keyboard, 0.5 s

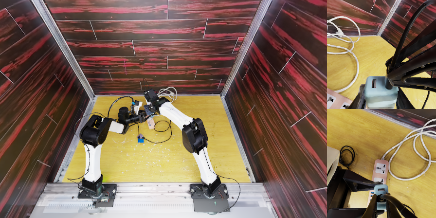R -95 729 594, -28 79 55, 89 1 45, 15. L -104 774 589, 90 10 43, 41 -51 -75, 41. Camera 891, -1 78 63, 100 1 0

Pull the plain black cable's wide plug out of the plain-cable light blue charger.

R> a4 r38 w12 i4 j3 x15 L> d3 f19 s7 k6 e2 j2 x41
